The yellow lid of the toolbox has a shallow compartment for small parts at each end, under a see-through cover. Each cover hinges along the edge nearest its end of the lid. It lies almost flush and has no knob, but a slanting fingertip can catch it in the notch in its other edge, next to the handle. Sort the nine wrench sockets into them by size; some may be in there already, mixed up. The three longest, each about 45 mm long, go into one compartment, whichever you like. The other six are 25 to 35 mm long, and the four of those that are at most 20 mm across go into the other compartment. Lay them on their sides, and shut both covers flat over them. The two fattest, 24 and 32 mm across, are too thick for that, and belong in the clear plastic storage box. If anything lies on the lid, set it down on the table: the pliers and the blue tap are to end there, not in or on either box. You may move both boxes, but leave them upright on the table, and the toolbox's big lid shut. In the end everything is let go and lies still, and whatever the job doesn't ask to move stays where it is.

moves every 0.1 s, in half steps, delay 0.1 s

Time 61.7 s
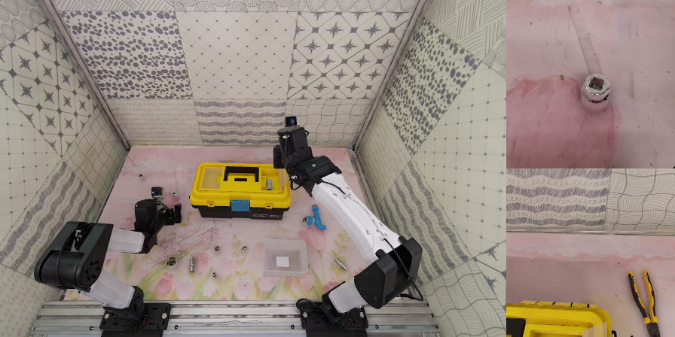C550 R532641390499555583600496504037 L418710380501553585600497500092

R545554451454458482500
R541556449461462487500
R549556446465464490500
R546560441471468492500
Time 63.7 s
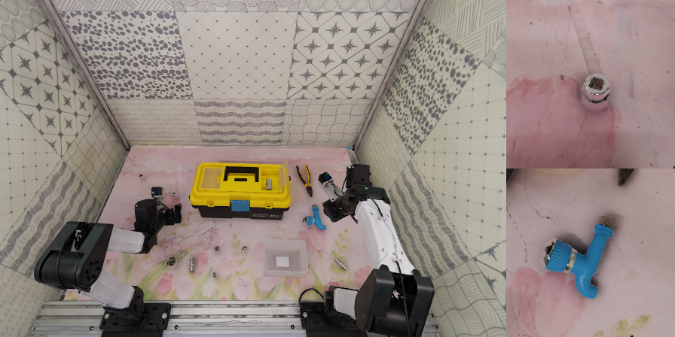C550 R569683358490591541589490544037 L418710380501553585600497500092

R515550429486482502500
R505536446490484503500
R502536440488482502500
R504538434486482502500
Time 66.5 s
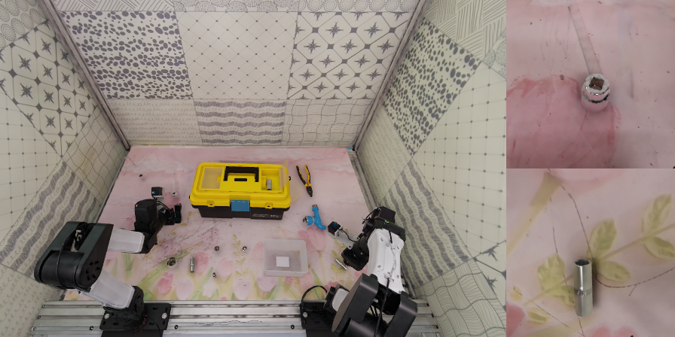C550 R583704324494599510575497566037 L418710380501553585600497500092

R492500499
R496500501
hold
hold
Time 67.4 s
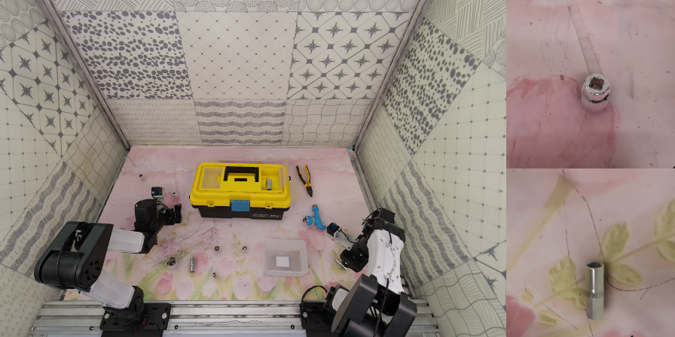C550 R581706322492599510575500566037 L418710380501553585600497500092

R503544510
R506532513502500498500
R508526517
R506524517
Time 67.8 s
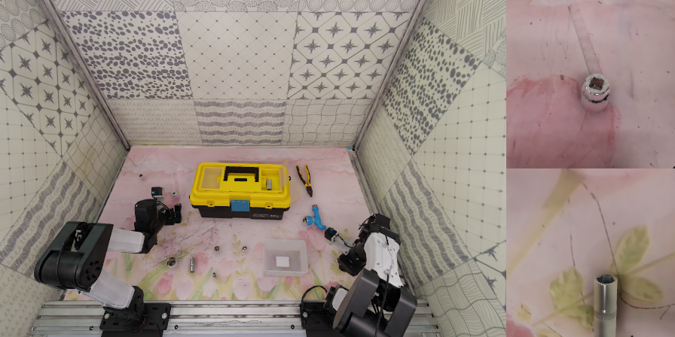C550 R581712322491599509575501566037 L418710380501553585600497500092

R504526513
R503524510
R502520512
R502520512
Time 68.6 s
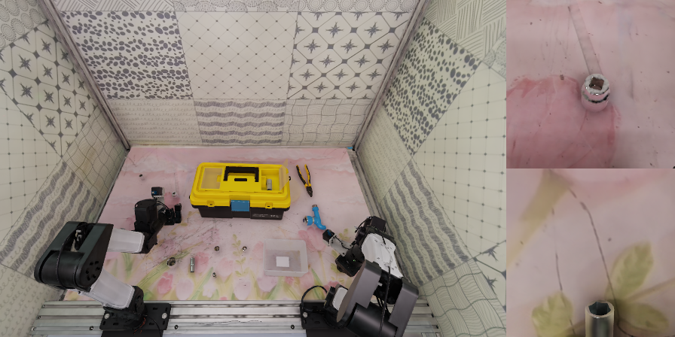C550 R581717323492599510575500566037 L418710380501553585600497500092

R501508506
R501506506
R501504504
R501504504
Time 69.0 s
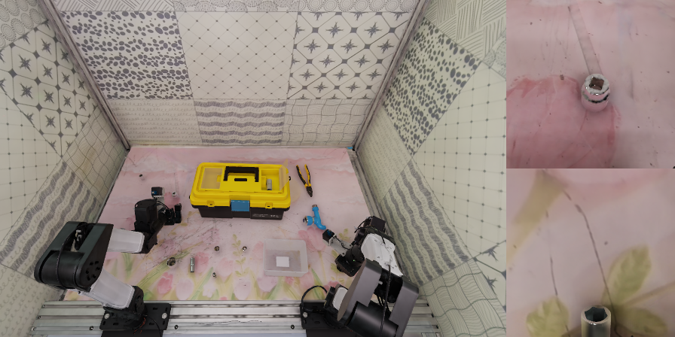C550 R581718323492599510575499566037 L418710380501553585600497500092

R499504504
R499504504
hold
hold
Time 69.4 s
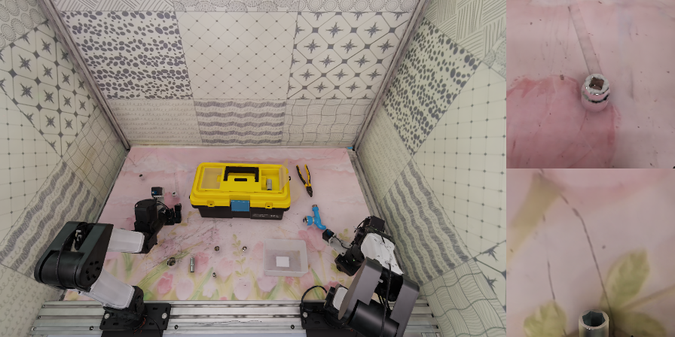C550 R581719324492599510575499566037 L418710380501553585600497500092

hold
hold
R500500498498500500463
R500500498498500500463
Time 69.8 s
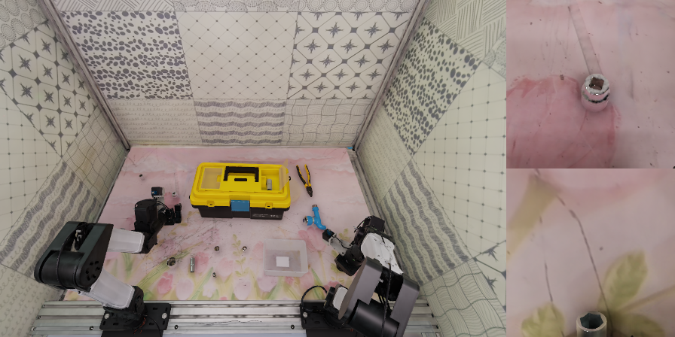C550 R581719324492599510575499566027 L418710380501553585600497500092

R500500498500500500484
R500498498500500500487
R500500498500500500487
R500500498498500500487
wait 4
R498470504500498500490
R497442508
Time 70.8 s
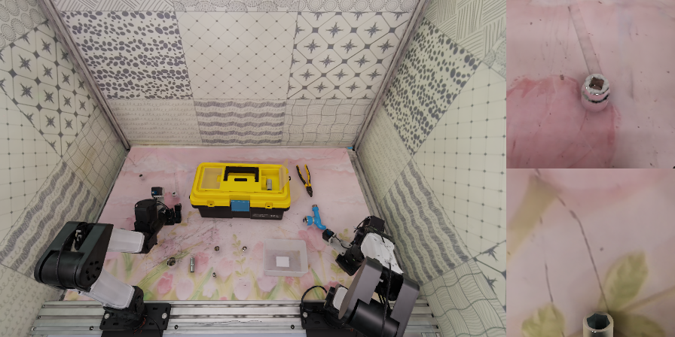C550 R581719324492599510575500566014 L418710380501553585600497500092

R478420544499486504490
R462410578503476506490
R449410596505468507490
R449414596505470507490
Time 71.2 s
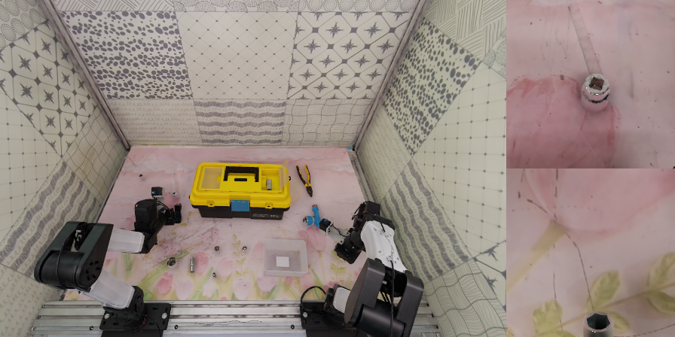C550 R577708332490599509567500574014 L418710380501553585600497500092

R454408595512472503490
R458404595514470502490
R454400591518470500490
R452398589518468500490
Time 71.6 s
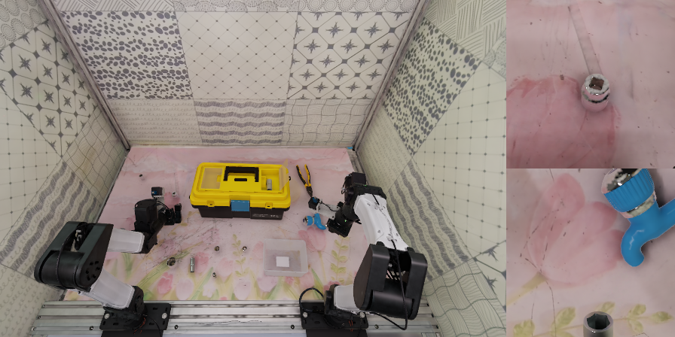C550 R570694349488598513553495585014 L418710380501553585600497500092

R447396582520466499490
R444394580522462499490
R438392573524460499490
R435390568525460497490
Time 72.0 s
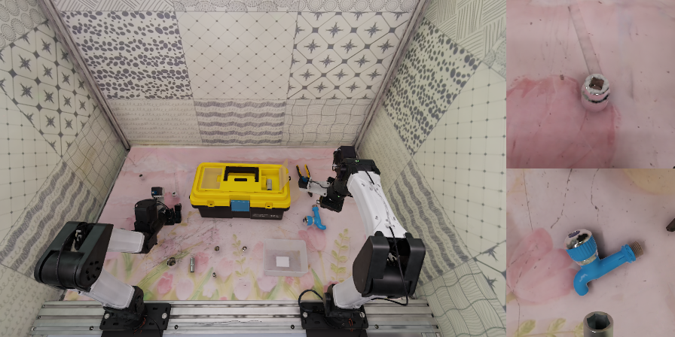C550 R561677364487597522537485592014 L418710380501553585600497500092

R430390560527460497490
R426388555527458495490
R421392548527458495490
R418394544527458495490
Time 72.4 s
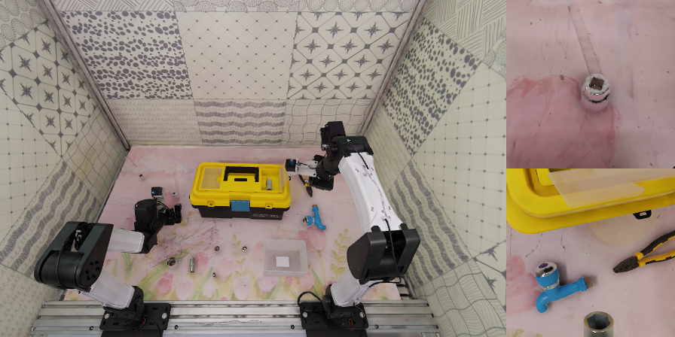C550 R549660374482593531517472594014 L418710380501553585600497500092

R421418536523464495490
R426438531519470494490
R432452528517474492490
R457468523513484494490
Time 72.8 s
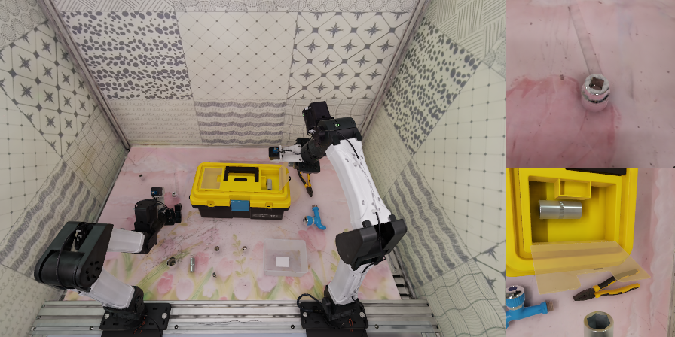C550 R535647380477590537499461592014 L418710380501553585600497500092

R458490531509490495490
R453508536505496495490
R444514545505498495490
R448536548501506494490
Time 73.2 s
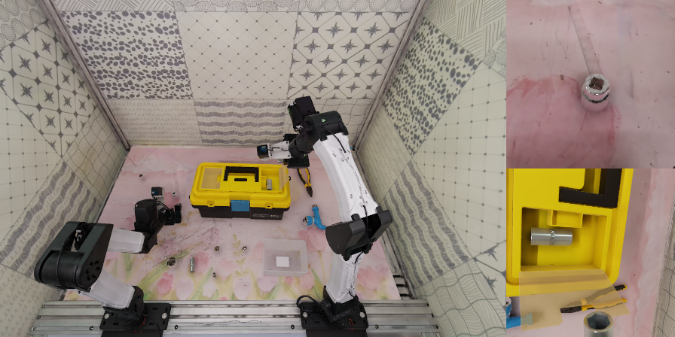C550 R526647383476590537491460591014 L418710380501553585600497500092

R464550548497514496490
R476552547497520496490
R485532542502516498490
R487528541504516499490
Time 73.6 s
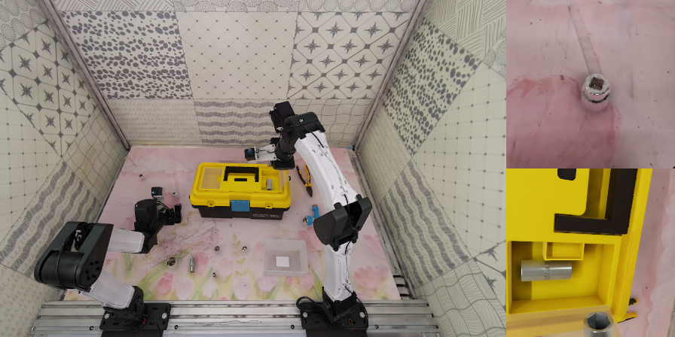C550 R520657387482594530493468594014 L418710380501553585600497500092

R491522535504514501490
R494526533504514501490
R494532531502512498490
R492530529502512498490
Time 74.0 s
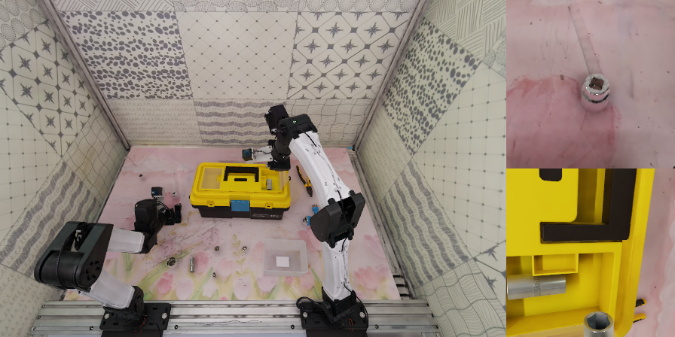C550 R519661389485595529498470595014 L418710380501553585600497500092

R493518527504508499490
R493514525504508501490
R495514524504508501490
R495514524504508501490
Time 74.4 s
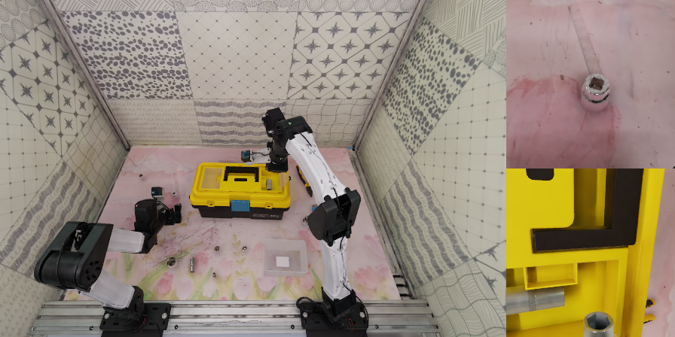C550 R519665390487595527501473596014 L418710380501553585600497500092

R495516524504508501490
R497518524504506499490
R495514522504504499490
R495508520506504501490
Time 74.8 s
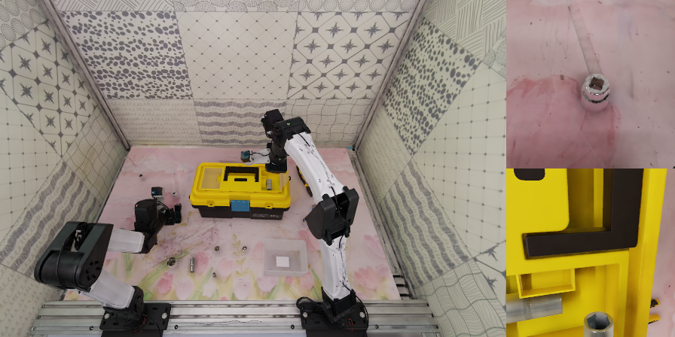C550 R519667391489596526503474597014 L418710380501553585600497500092

R495504520506502501490
R496500518508502501490
R496498518508502501490
R496498518508502501490
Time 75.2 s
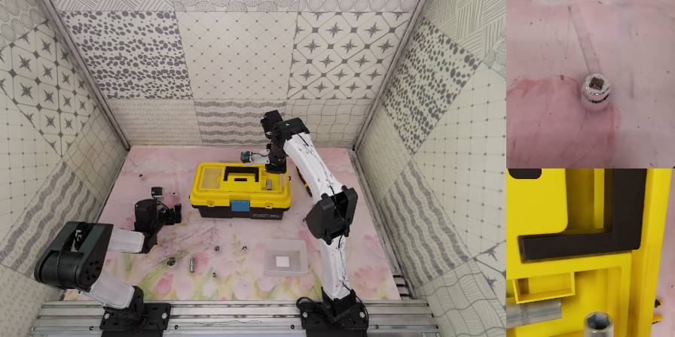C550 R519669392489596526504474597014 L418710380501553585600497500092

R496496516506502501490
R497498510
R497498506
R497498506
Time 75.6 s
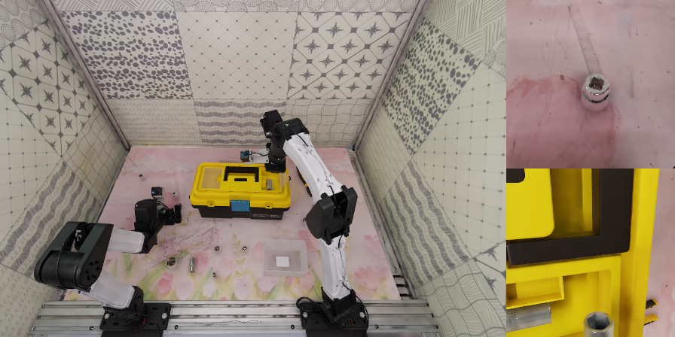C550 R519669393489595528504472596014 L418710380501553585600497500092

R499496504
R500496502
R500494502
R500496500
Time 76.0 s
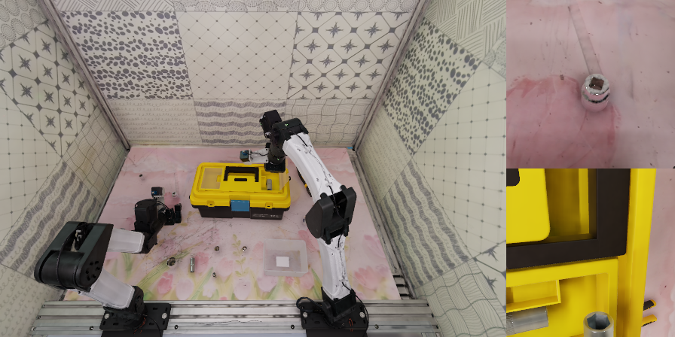C550 R518669394489595528504472596014 L418710380501553585600497500092

hold
hold
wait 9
R502518496496500499490
R503530494492500499490
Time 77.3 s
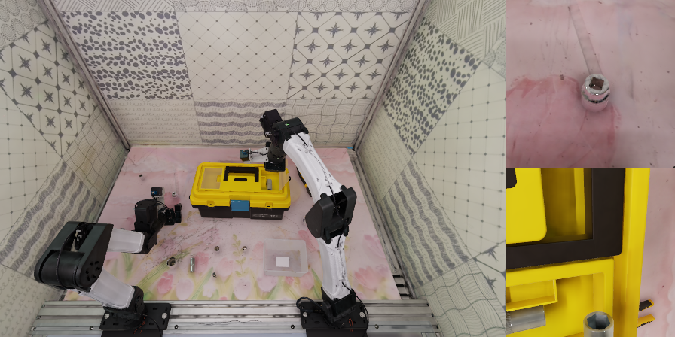C550 R518669394489595529504472596014 L418710380501553585600497500092

R501528496494500499490
R499516504498500500490
R497516506
R499516506500500502490
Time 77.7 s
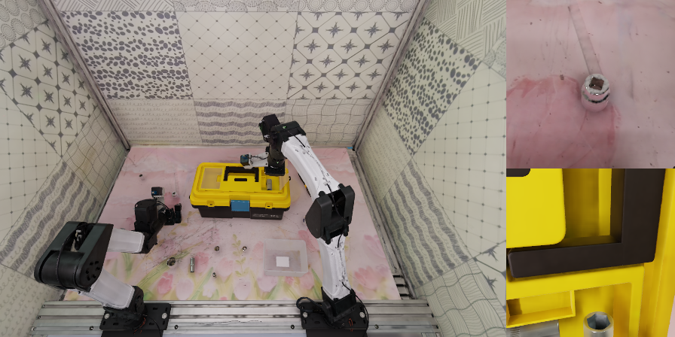C550 R519674392491597524504476597014 L418710380501553585600497500092

R499518504
R499510506500500502490
R497508506
R497504506
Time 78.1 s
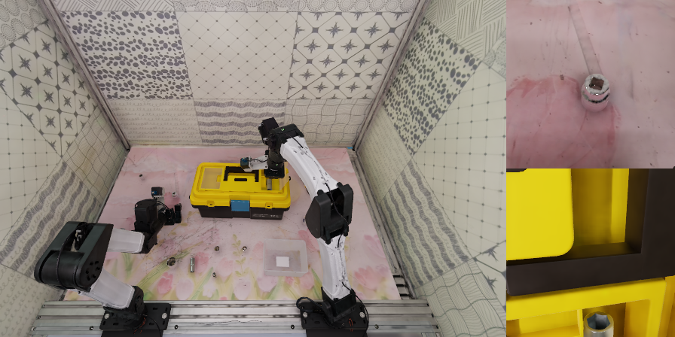C550 R519677392492597522504479598014 L418710380501553585600497500092

R497508506500500502490
R498506504
R498504504
R498504504
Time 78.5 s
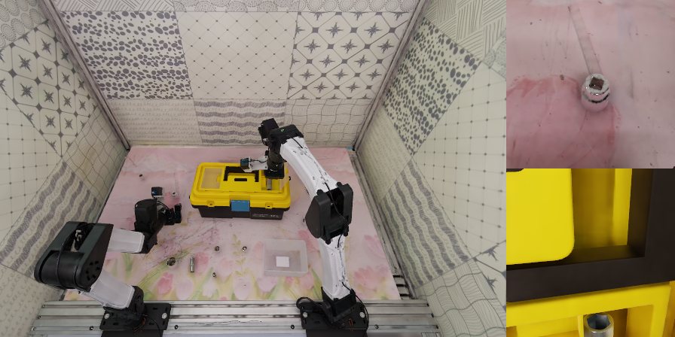C550 R519678392492597521504479598014 L418710380501553585600497500092

R499502504
R499500506
R499500506
R498498504
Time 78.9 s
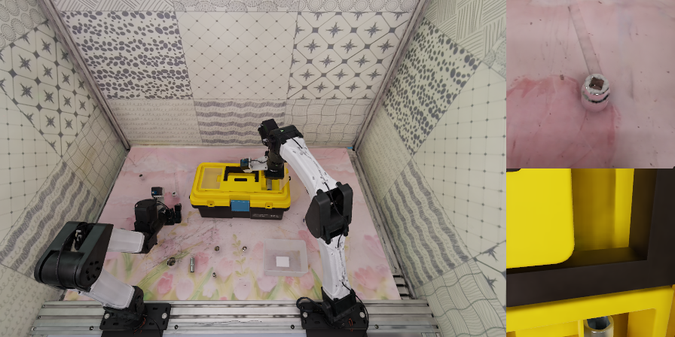C550 R519679392492597521504479598014 L418710380501553585600497500092

hold
hold
hold
hold
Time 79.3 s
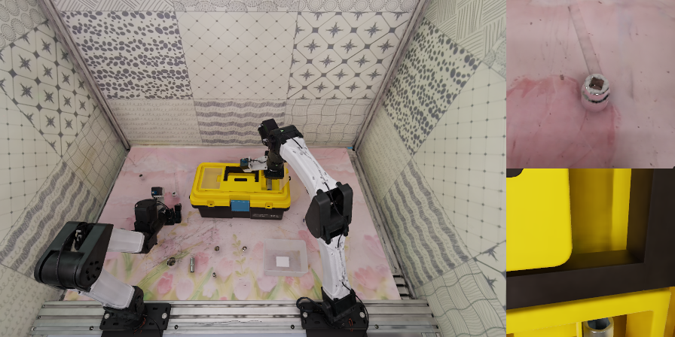C550 R519678392492597521504479598014 L418710380501553585600497500092

hold
hold
R500500502500500500514
R500498502500500500509
R500498502500500500507
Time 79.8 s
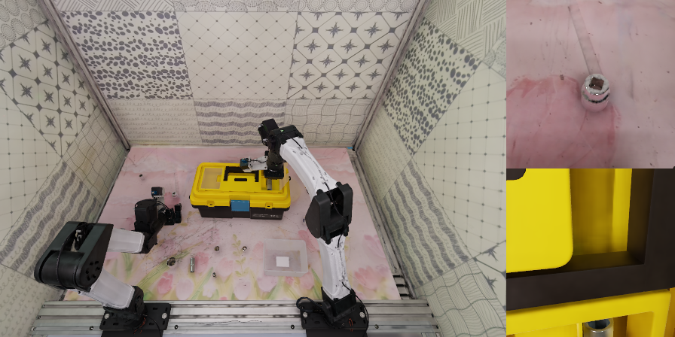C550 R519678392491597521504479598019 L418710380501553585600497500092

hold
hold
hold
R501474496
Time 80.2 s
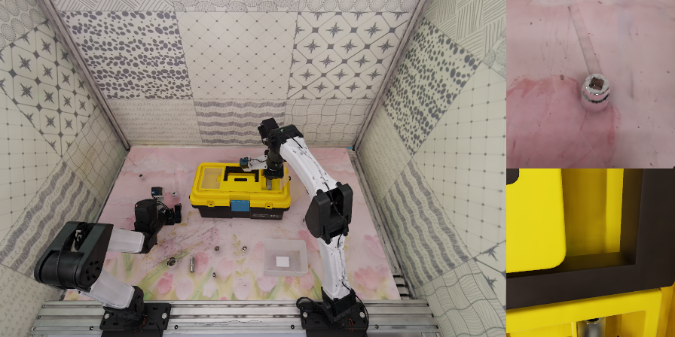C550 R518678393491597522504478598023 L418710380501553585600497500092

R501446496
R475424475509498505500
R453424442513498512500
R442444416510498513540
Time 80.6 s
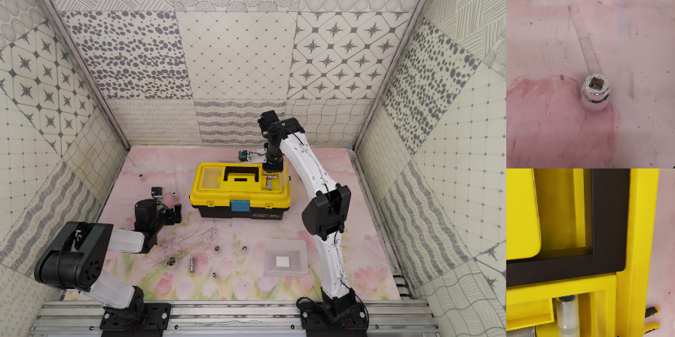C550 R516671394489596525504475597023 L418710380501553585600497500092

R434438417518498518540
R438438432523500523528
R441446442523504527508
R438458446523504529505
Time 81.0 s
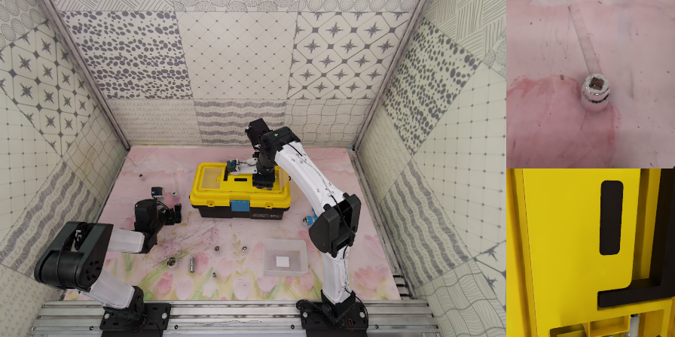C550 R507666379483595528502472596067 L418710380501553585600497500092

R434464445520502531500
R452468466517504524500
R449462469517502526500
R446466465517502528500
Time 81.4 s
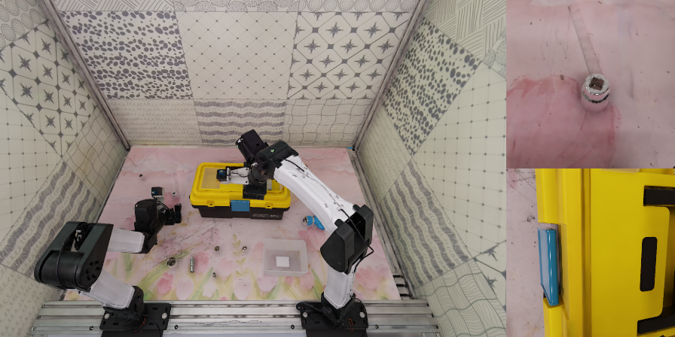C550 R498664370473591532504467594069 L418710380501553585600497500092

R438470446516500530500
R451466457515500526500
R448474467511502528500
R443490473506502529500
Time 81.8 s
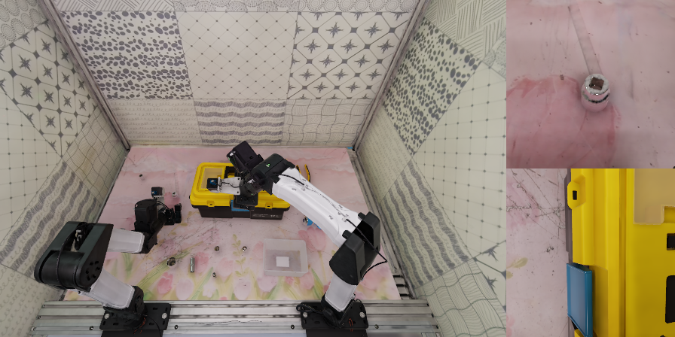C550 R489663361465587534504465594069 L418710380501553585600497500092

R436510464502498529500
R427518454498494528500
R427516458496494528500
R430516463496496528500
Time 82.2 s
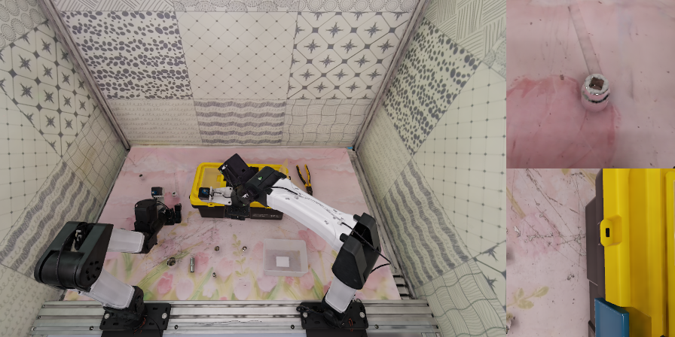C550 R481670355458585530505469595070 L418710380501553585600497500092

R450504478499498522500
R453516474495496520500
R451526472494496519500
R445546461490494517500
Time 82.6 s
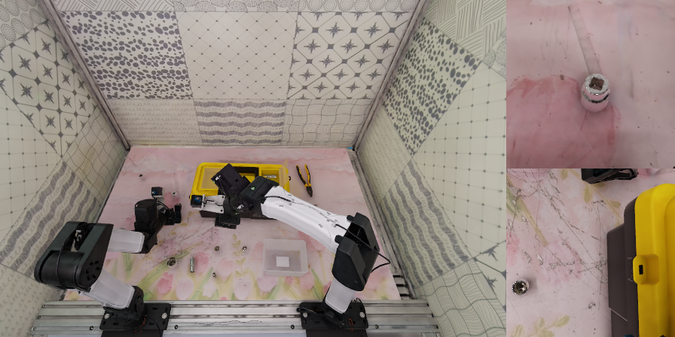C550 R474673350451583526504473596070 L418710380501553585600497500092

R455536470492494513500
R455538470492494513500
R458542468490494513500
R453556456488492513500
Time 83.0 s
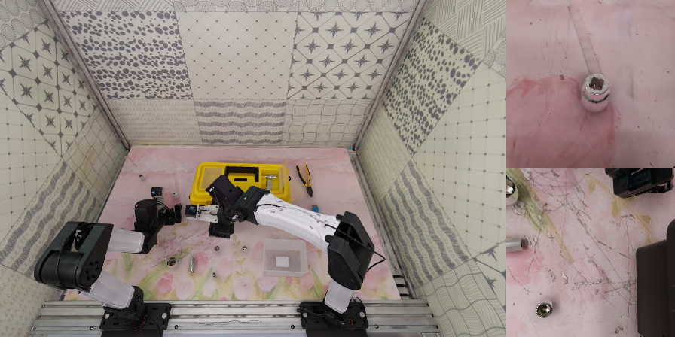C550 R468681344447583519502479598070 L418710380501553585600497500092

R462542467491494511500
R464544465489494511500
R464542463488494513500
R464554453486492512500
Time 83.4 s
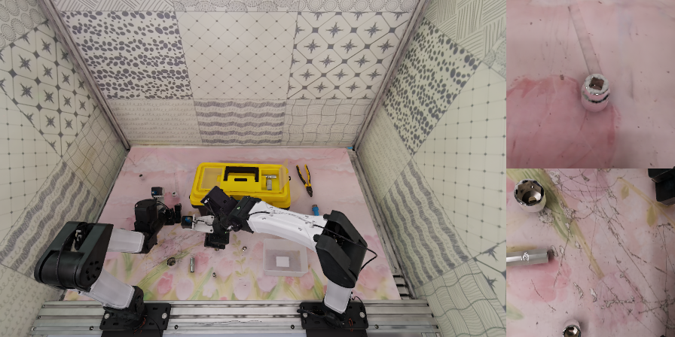C550 R464689338445583511498486599070 L418710380501553585600497500092

R471544460489494509500
R476538465491494509500
R477528471493496511500
R480528469493496509500
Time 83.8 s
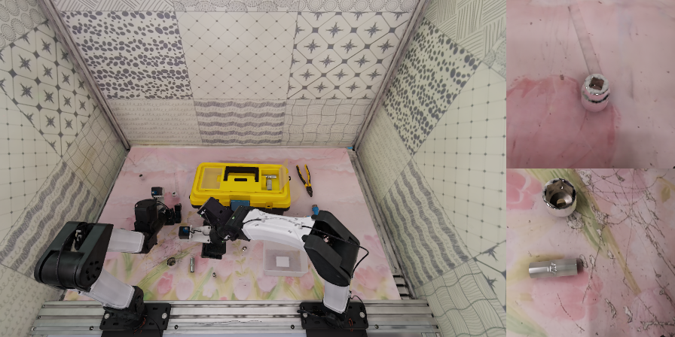C550 R461697332444583503495492600070 L418710380501553585600497500092

R482530469493496507500
R485526474493496507500
R488516482495498507500
R490512487497498506500
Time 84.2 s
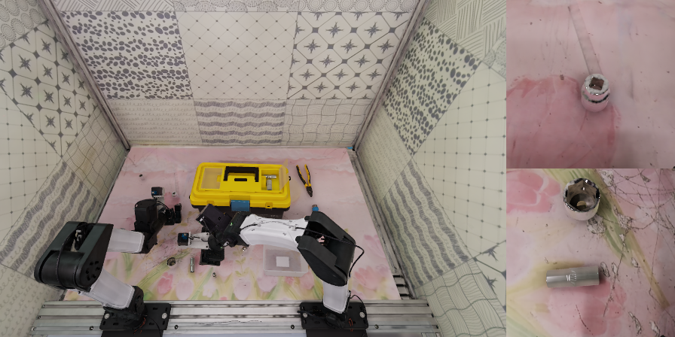C550 R459702328443582499493497600070 L418710380501553585600497500092

R492510487497498506500
R492514483497498506500
R494518481496498503500
R494520481496498503500
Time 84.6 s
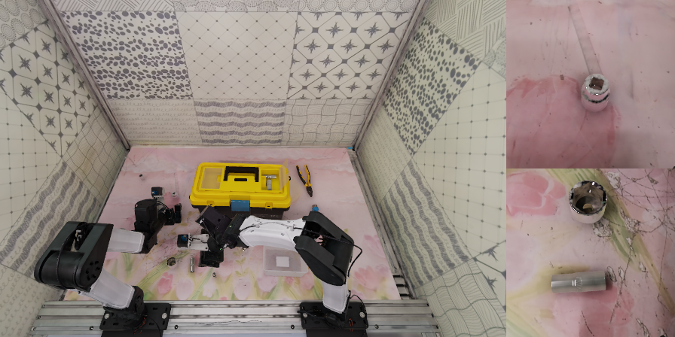C550 R458703327442582497493498600070 L418710380501553585600497500092

R494516483
R496510487
R497506490
R497502494
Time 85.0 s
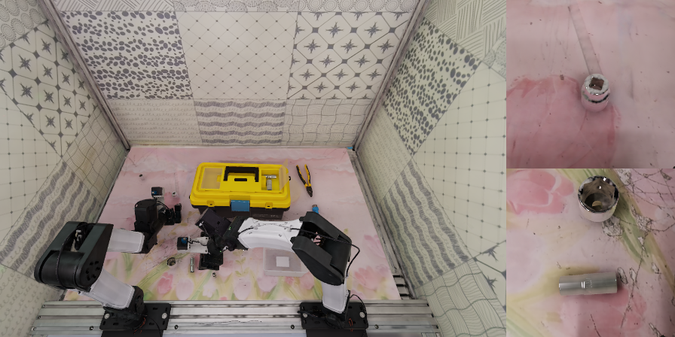C550 R458705326442582496492500600070 L418710380501553585600497500092

R499504494
R499504494
R499504494
R499502494
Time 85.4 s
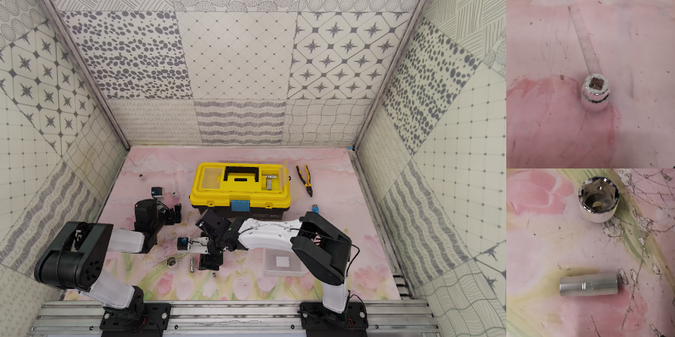C550 R458706325442581495492500600070 L418710380501553585600497500092

R497498496
R496494499
R498494500
R500496500
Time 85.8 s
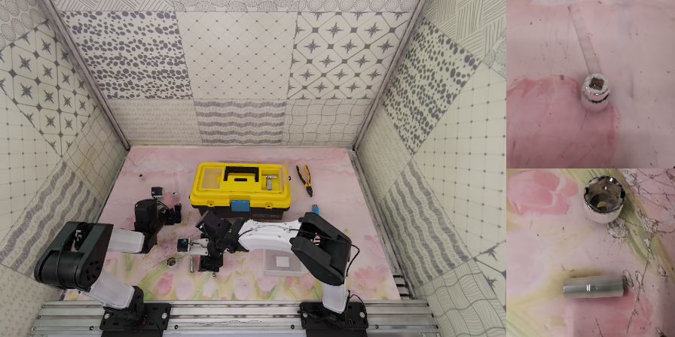C550 R457706325441581495492500600070 L418710380501553585600497500092

R500496500
R502496500
R502496500
R502496500
R500496500
R500496500
R502496500
R500496500
R500496500
hold
R500496500
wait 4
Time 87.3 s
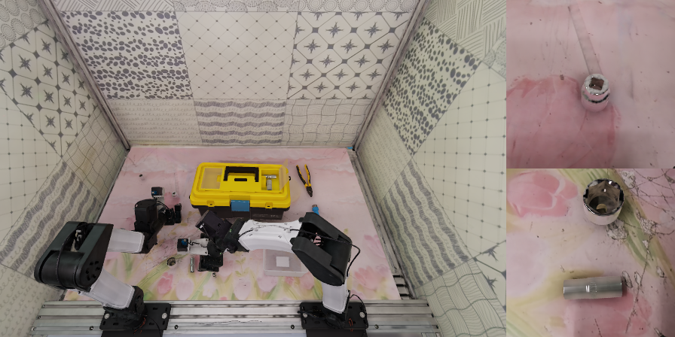C550 R457706325441581495492500600070 L418710380501553585600497500092

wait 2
R492512499500496500500
R482524498
R474536497500492500500
R466546498500492500500
R469542502500494500500
R469534504
